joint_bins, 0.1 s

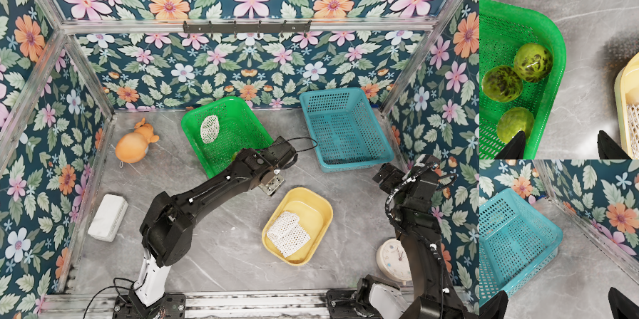R joints -19 59 37 -8 3 20, 321 -427 195, 78 -34 -52, -52 -81 -25, 94. L joints -48 115 105 -53 -12 0, 350 -37 151, 41 -14 -90, -68 -70 -21, 67. Camera -87 50 965, 53 -1 -85, -2 -100 0

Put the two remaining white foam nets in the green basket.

128 128 128 128 128 128 255 115 134 138 117 125 113 182
